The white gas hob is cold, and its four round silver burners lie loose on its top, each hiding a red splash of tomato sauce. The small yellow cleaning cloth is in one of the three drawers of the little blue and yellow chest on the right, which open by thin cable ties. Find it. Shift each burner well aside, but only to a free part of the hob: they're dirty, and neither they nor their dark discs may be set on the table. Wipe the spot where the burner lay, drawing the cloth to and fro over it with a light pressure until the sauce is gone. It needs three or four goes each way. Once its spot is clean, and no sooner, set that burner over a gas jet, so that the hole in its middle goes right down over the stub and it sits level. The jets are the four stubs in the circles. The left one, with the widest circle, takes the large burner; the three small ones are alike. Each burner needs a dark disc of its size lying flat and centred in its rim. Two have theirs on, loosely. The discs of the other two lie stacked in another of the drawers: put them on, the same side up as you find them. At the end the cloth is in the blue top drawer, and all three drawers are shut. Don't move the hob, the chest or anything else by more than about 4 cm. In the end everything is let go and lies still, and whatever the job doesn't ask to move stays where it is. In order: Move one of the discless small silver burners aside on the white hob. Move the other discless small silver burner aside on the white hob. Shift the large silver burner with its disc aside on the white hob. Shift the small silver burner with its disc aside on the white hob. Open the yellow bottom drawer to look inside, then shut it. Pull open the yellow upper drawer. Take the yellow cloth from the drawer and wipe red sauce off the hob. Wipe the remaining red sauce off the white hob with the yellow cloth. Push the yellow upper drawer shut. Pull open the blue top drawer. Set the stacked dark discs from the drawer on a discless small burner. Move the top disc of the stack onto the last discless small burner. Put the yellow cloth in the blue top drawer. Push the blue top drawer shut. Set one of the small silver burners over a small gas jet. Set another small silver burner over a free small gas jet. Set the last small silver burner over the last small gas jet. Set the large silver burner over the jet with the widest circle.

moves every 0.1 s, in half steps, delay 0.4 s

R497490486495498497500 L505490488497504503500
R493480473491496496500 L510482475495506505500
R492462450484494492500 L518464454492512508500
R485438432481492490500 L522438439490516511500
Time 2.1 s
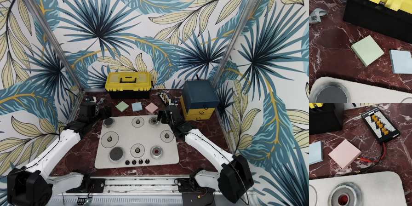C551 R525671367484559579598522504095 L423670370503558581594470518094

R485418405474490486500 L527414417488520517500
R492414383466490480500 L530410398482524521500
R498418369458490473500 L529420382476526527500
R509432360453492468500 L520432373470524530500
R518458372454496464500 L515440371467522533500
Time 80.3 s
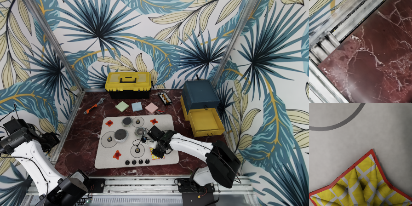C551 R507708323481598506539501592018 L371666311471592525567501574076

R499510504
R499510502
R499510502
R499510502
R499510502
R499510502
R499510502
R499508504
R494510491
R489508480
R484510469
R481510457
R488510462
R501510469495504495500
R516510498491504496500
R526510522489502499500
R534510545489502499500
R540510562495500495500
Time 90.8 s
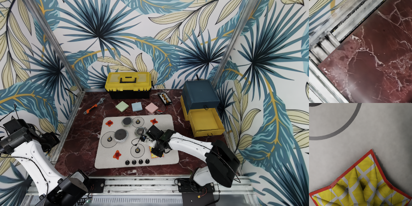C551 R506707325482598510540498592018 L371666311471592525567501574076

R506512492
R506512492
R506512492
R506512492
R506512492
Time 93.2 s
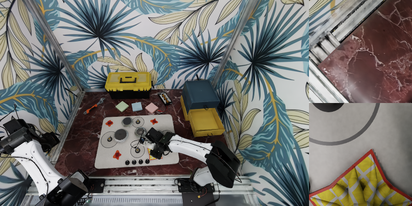C551 R504708323477597508539501592018 L371666311471592525567501574076

R502512456503498487500
R494512435503502487500
R488512417498504490500
R497512431491506490500
R510512456491510490500
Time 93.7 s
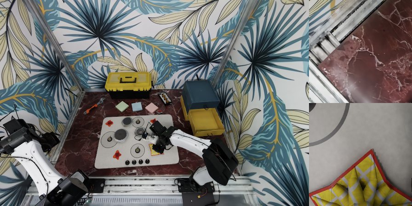C551 R506708329476597507538503592018 L371666311471592525567501574076

R521512486486506493500
R531512511484502496500
R541512533484502496500
R545512551490500492500
R542510543497498486500
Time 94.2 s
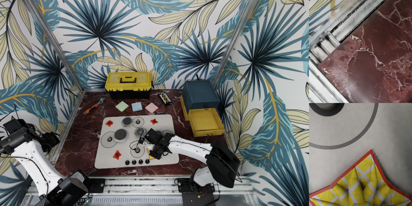C551 R503707323479597514538495592018 L371666311471592525567501574076

R532510523501496485500
R516512482501496485500
R505512453501500485500
R508486459501502485500
R512462464497504488500
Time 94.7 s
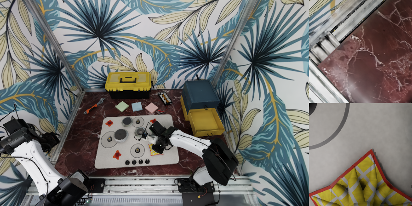C551 R506708329475597506539504592018 L371666311471592525567501574076

R518438479496506491500
R513414493501506494500
R499400494504506501500
R495398489506506501500
R486420450504504499500
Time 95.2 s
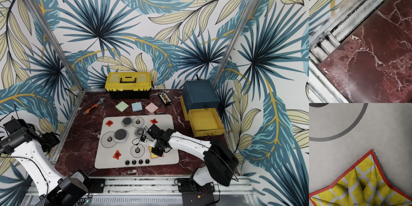C551 R506707324480598505537502593018 L371666311471592525567501574076

R476438417503506497500
R473454408501506498500
R477456423504512501500
R482458453505516503500
R484458467508516506500
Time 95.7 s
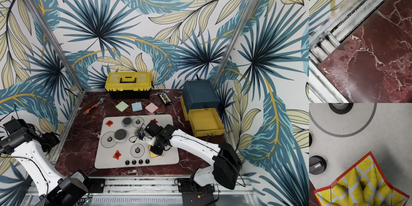C551 R504694320481598505536502593018 L371666311471592525567501574076

R488460486508516506500
R492464500508514506500
R494466510508512506500
R494466510508508508500
R494468510508506508500
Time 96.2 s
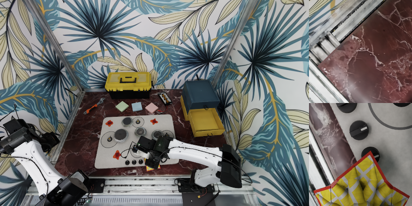C551 R499692304484599502534504594018 L371666311471592525567501574076

R494468510508506508500
R496472507508504506500
R497482505505502505500
R500494500
hold
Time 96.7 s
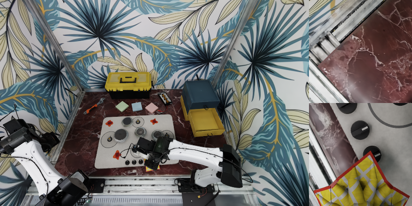C551 R499690303483599503538503593018 L371666311471592525567501574076

hold
hold
hold
R483502504
R465504509
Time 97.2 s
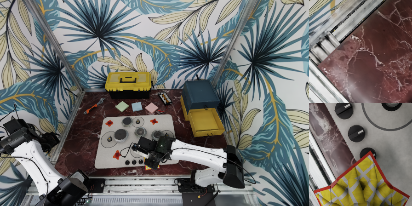C551 R499687304482598506539501592018 L371666311471592525567501574076

R434506518500496500500
R414512525
R383514535500494500500
R364516540500492502500
R350516543501492504500
R349518541500490502500
R353522538500490500500
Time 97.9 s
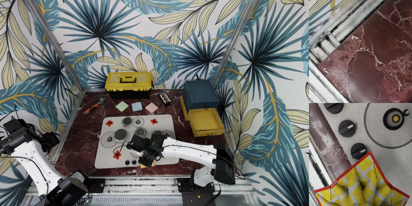C551 R490688307483598506539501592018 L371666311471592525567501574076

R357526537498488499500
R393550526497490495500
R426572518496490493500
R470592505496492491500
R487600499496494493500
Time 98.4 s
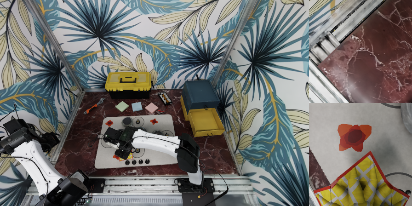C551 R458688317479597507536501593018 L371666311471592525567501574076

R493584498497494495500
R494574499497494497500
R492564500
R496562499
R500554498497496497500
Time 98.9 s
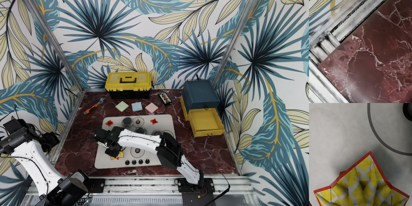C551 R446699320480598507534500594018 L371666311471592525567501574076

R500546498497496497500
R500542498497496495500
R501540498497496495500
R503540497496496493500
R503538497497496495500
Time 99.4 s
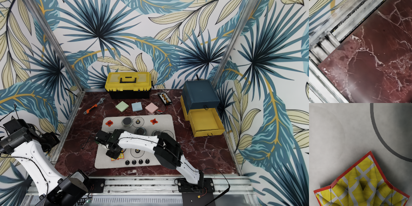C551 R446704320479598507534500594018 L371666311471592525567501574076

R505536497497496495500
R505522497
R503510497
R503510497
R504510499
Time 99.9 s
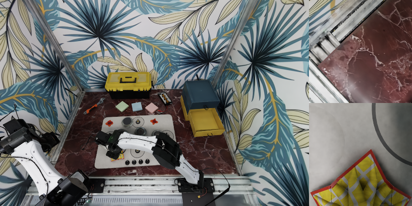C551 R445707320480598507533500594018 L371666311471592525567501574076

R504510499
R503510497
R503510497
R503510497
R503510497
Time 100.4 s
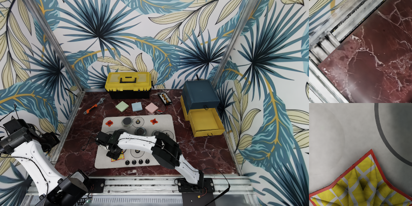C551 R445708320480598507532500595018 L371666311471592525567501574076

R503510497
R503510497
R503510497
R503510497
R509510510
R512510522
R516510533
R518510541
R517510537
R517510535505504495500
R508510506506506492500
R499510478508506492500
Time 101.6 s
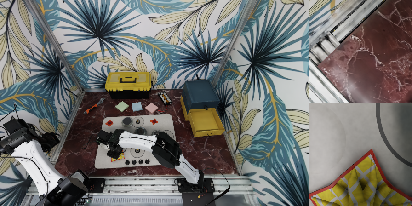C551 R445708321479598503530504595018 L371666311471592525567501574076

R491510455508506492500
R485510438506506492500
R489510445502506493500
R497510464501506494500
R513508509499506494500
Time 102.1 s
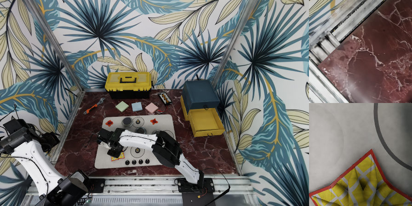C551 R445708321478598503529504595018 L371666311471592525567501574076

R525510543499506494500
R535508566499504494500
R541508583500504492500
R541510576506506490500
R534510553506506490500
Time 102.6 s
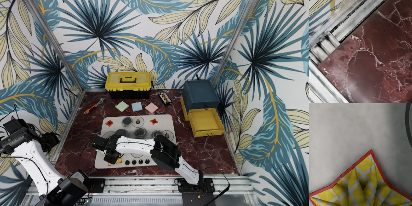C551 R442708315478597505530502595018 L371666311471592525567501574076

R517510502507502488500
R505510464505502488500
R499510445505502488500
R492510424503502489500
R494508435500504492500
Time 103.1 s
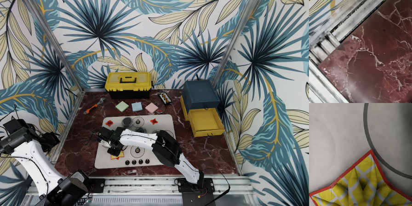C551 R444708324475597502531506595018 L371666311471592525567501574076

R502510456500504492500
R518508508498506492500
R531508544498506492500
R539508567498506492500
R545508582500504490500
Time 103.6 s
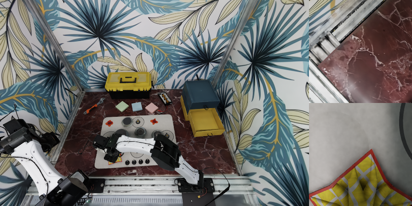C551 R442708316477597506529501596018 L371666311471592525567501574076

R545510573505506488500
R541510558507506486500
R524510506507504486500
R511510469507502486500
R503510446507504486500
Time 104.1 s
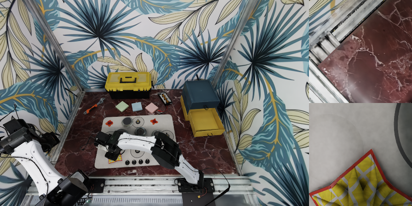C551 R442708320474597501529507595018 L371666311471592525567501574076

R494510427505504488500
R497510439501504489500
R504508460500504490500
R521508509500506490500
R531508544498506492500
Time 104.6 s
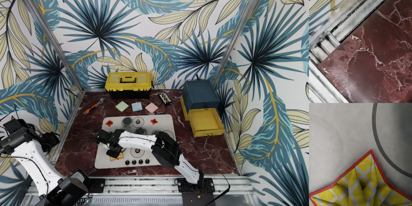C551 R443708321476597505530502595018 L371666311471592525567501574076

R539508567498506492500
R547508583500506490500
R547510573505506486500
R543510557507506486500
R527510508507504486500
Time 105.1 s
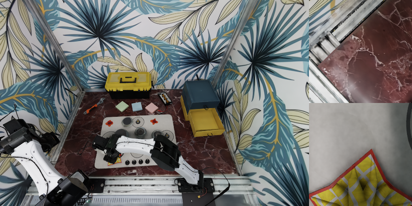C551 R441708316476597503529504596018 L371666311471592525567501574076

R513510468507502486500
R505510445507504486500
R496510427505504486500
R501510436500504490500
R505510453498504490500
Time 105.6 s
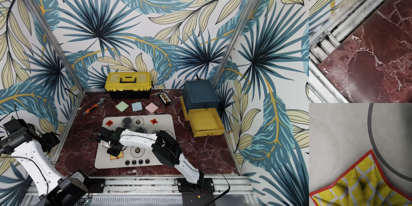C551 R443708323474597502530506595018 L371666311471592525567501574076

R521510503498506490500
R532510539498506490500
R532484537498506490500
R530456530500504490500
R530432523501504489500
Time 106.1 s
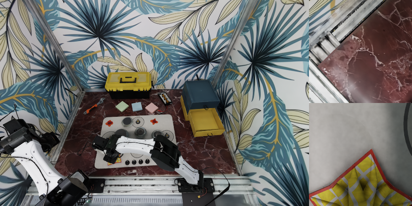C551 R441708315476597506529501596018 L371666311471592525567501574076

R516408515505502495500
R519400520
R531400525
R564418550
R588420571
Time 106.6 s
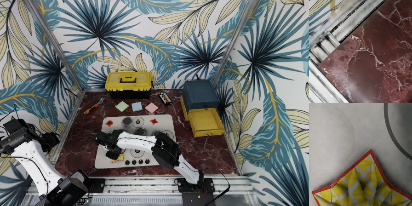C551 R445705319481598502532504595018 L371666311471592525567501574076

R592420582507502504500
R584422574508500506500
R558430550506498509500
R542442529506494507500
R523448511506494507500
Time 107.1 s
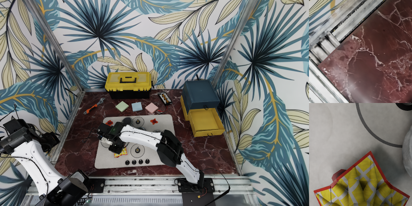C551 R453698326484599502532503595018 L371666311471592525567501574076

R516450504506496507500
R510450500506498507500
R508448500506500509500
R508448500506500509500
R506446501506500509500
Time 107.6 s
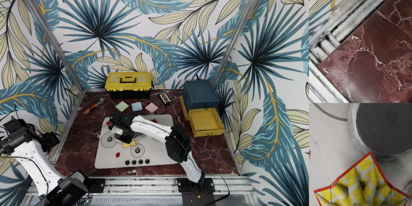C551 R463694336484599503533502594018 L371666311471592525567501574076

R505452503506500509500
R503468503503502505500
R501486504
R497498503
R495500503
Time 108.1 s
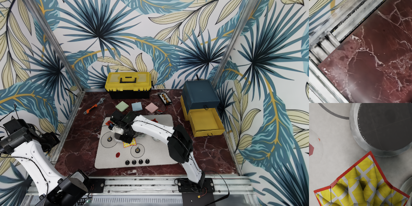C551 R464690336482598504532501595018 L371666311471592525567501574076

R495500503
R497504503
R497506503
R497506503
R497506503
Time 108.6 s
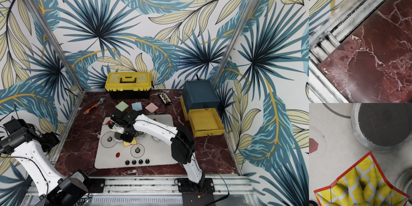C551 R465687336481598505532501595018 L371666311471592525567501574076

R497506503
R499506502
R499506502
R498506500
R498506500
R500506500
R500504502
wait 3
R473506476500478500500
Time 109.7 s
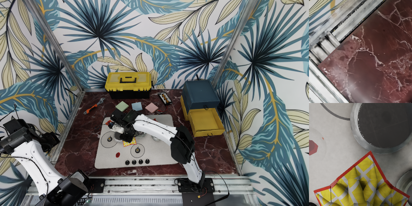C551 R464687336481598505532501595018 L371666311471592525567501574076

R449512453500458500500
R427518431500440498500
R421522412500428498500
R432528416497426497500
R447532427497428497500
R468546446497448497500
R482560459497468497500
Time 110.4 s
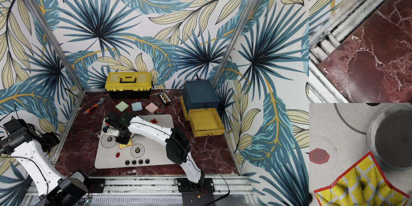C551 R455689332480598504516500599018 L371666311471592525567501574076

R492568469496480499500
R496578476496488499500
R498566482496490499500
R494550485496492501500
R492536485497492503500
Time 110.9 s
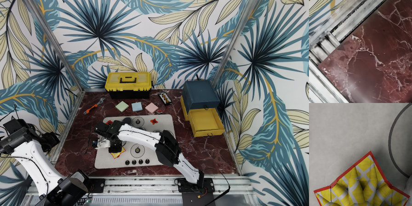C551 R445697322481598498485499599018 L371666311471592525567501574076

R498534484496492501500
R502528483496492499500
R503524481495492497500
R506518482495492497500
R507518480495492497500
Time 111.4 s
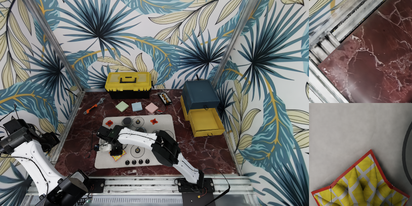C551 R444706322481598498484499599018 L371666311471592525567501574076

R507516480495492497500
R509516479495494495500
R510514481495494495500
R511514479495494495500
R512514481495494495500
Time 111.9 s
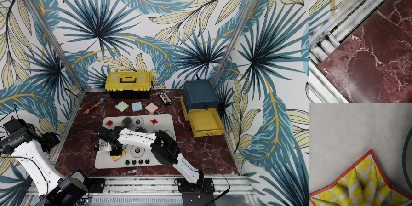C551 R443707322479598498483498599018 L371666311471592525567501574076

R510514481495496495500
R508514482495496495500
R508514482492498494500
R508514482492498494500
R508514482492498494500
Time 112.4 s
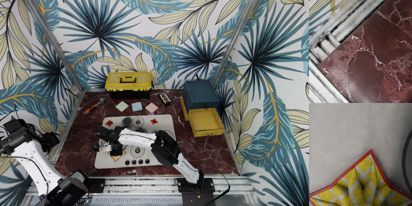C551 R443707322478598499482497598018 L371666311471592525567501574076

R508514482493498496500
R509512487495498495500
R508512490497498495500
R510512491497498495500
R510512491497500495500
R510512491497500495500
R508512492497500495500
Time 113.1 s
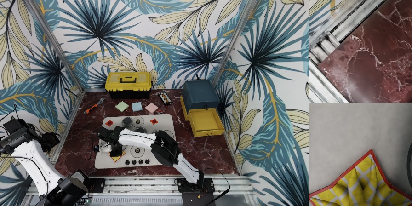C551 R443708321478598497481499598018 L371666311471592525567501574076

R510512489497498495500
R510512491497500495500
R510512491497500495500
R508512492497500495500
R510512491497500495500
R508512492497500495500
R508514492497500495500
R521514486497500495500
R535514481497498495500
R546514478497500495500
R556514476496500491500
R551514481497500486500
R542514488498500484500
R511514503498502484500
R484514512498502484500
R460514522499502486500
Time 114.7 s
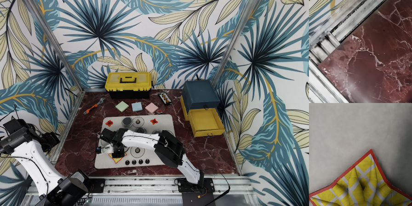C551 R445708319474596497480498598018 L371666311471592525567501574076

R441512529501502489500
R455514526505502495500
R477514522505502497500
R525514510505504497500
R548512503506504499500
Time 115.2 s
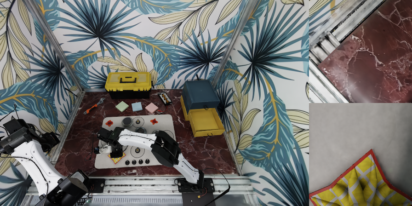C551 R442708319479598493480503598018 L371666311471592525567501574076

R571514495505504497500
R588512491504504493500
R571512497505504488500
R553512506505504486500
R508512523505504486500
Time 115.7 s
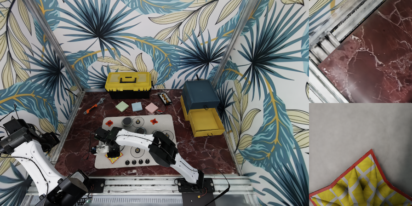C551 R440708318476597493479502598018 L371666311471592525567501574076

R479512532505504486500
R454512540505504488500
R439512546506504492500
R456514540509504496500
R478514534509504496500
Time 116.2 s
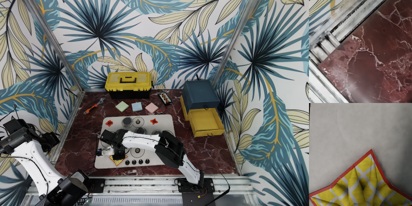C551 R446708316477597493479502598018 L371666311471592525567501574076

R523514519509504496500
R546512511510504498500
R571514503510504498500
R590512496508506492500
R574512500507506488500
